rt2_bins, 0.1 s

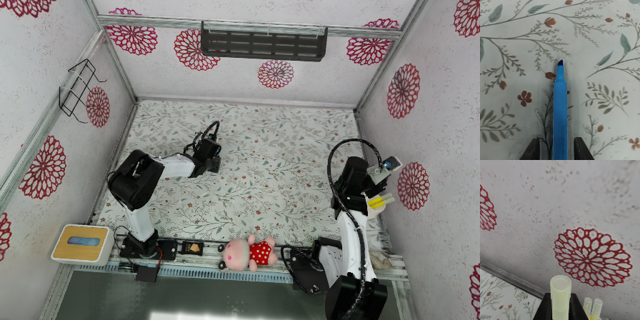R 233 -476 263, 45 -87 -20, -89 -44 -8, 15. L 379 119 42, 61 -11 -78, -19 -98 -1, 29. Camera -193 -28 983, 53 3 -85, 6 -100 1

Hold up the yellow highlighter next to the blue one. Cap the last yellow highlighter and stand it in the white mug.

0 126 120 123 127 127 124 255 128 128 128 128 128 128 173
